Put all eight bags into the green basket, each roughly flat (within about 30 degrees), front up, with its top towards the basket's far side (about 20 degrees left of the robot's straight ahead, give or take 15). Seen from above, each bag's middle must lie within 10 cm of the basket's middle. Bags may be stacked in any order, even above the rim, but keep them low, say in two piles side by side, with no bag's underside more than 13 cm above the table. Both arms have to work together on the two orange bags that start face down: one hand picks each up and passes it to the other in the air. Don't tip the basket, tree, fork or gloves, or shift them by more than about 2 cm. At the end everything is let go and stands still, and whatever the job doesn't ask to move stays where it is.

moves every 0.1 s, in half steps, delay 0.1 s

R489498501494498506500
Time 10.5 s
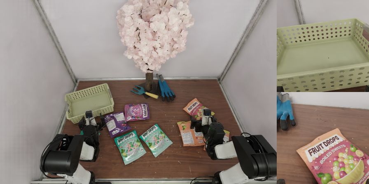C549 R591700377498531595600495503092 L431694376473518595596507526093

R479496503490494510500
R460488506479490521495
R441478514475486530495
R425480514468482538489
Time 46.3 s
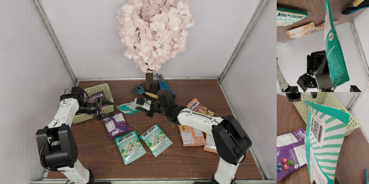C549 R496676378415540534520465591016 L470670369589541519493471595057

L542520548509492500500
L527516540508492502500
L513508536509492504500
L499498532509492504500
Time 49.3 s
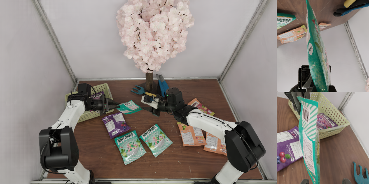C549 R506669377416537539525462589040 L473668376587543526490464593012

R548536458495518475500 L431450511521490534490
R550538459497524470500 L427454508520490537490
R557536455499530464500 L421454509523488538490
R562538450501534461500 L417454511525488541490
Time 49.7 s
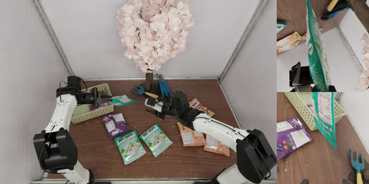C549 R513669372425545548531459586040 L463657380580549536491451587012

R554540461498526467500 L437472505518492533490
R559544463499530464500 L438478507518492533490
R567548463498534460500 L434482509517492534490
R575550450497540454500 L421480514521488539490
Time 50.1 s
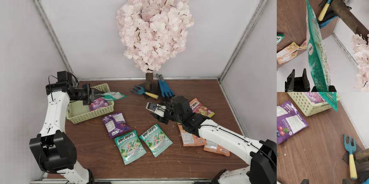C549 R520670367440553559537452580040 L454652381572554543495443582012

R583544448497544454500 L410478520526486543490
R590544453499548453500 L407492522526486543490
R598550453499550453500 L407498522527488545490
R601552451498550451500 L405504523530488545490
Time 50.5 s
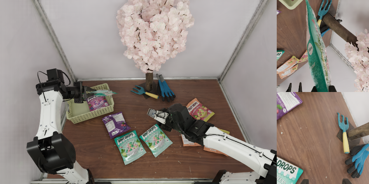C549 R526671361458559569540445573040 L444649383563558551499435576012

R603548450500550450500 L404504528533488548490
R604542452500552450500 L404512530536488549490
R605536451503552451500 L405518527536488549490
R605530451505552451500 L406520524536486549490
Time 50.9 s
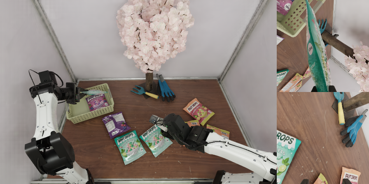C549 R538677353489565575543435563040 L431654386551561561506427568012

R604522452507552450500 L407518526536486549490
R601518456507552450500 L408516528538486548490
R603514455509550450500 L408516532538488548490
R584506465507538459500 L426502527532490542490
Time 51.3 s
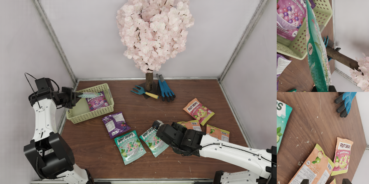C549 R547680347515564575543427554040 L423660387542561568513422562012

R581502465508534461500 L430496527531490540490
R574496468508530464500 L436494524530490538490
R569496467508528464500 L436498521527488537490
R558494473506520469500 L443492517523488533490
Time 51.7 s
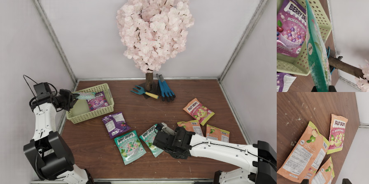C549 R555682343535560572542421545040 L416665389535558573519419555012

R554492475506516469500 L448484517522490531490
R550488479505514472500 L451480518523490529490
R544490480505512472500 L451484515520490528490
R540488482505510472500 L454488512517490527490
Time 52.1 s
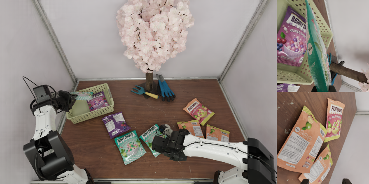C549 R560683340547556568541418540040 L413668391530556577523417551012

R540486482505508472500 L454488512517490527490
R539486483502506471500 L456488511516490525490
R535484485502504471500 L458488511515488524490
R532484487502502474500 L460484511515490524490
